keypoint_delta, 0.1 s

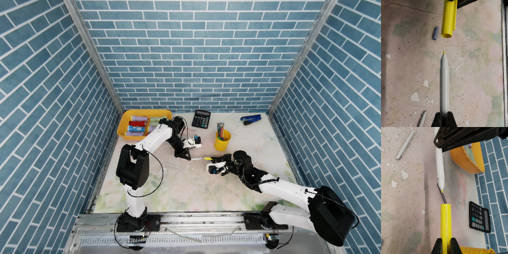R 123 749 397, -68 44 58, 4 -77 63, 9. L -5 749 404, 52 81 -26, 5 -33 -94, 7. Camera 883, 0 77 64, 100 0 0

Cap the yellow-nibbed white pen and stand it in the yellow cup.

R498502499501496503500510492 L503499499499503505500498492
